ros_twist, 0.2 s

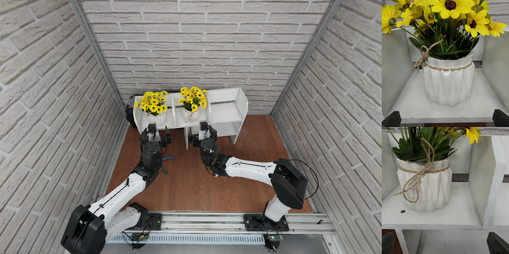R 375 14 275, 99 15 -5, 15 -99 1, 94. L 351 233 296, 99 15 -1, 15 -99 -2, 94. Camera -129 58 885, 64 0 -76, 1 -100 0

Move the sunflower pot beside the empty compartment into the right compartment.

right_twist: {linear: {x: 0.009, y: 0.044, z: 0.030}, angular: {x: 0.01, y: -0.03, z: -0.01}}
right_gripper: {position: 0.094}
left_twist: {linear: {x: 0.001, y: -0.004, z: 0.002}, angular: {x: -0.01, y: 0.00, z: -0.03}}
left_gripper: {position: 0.094}
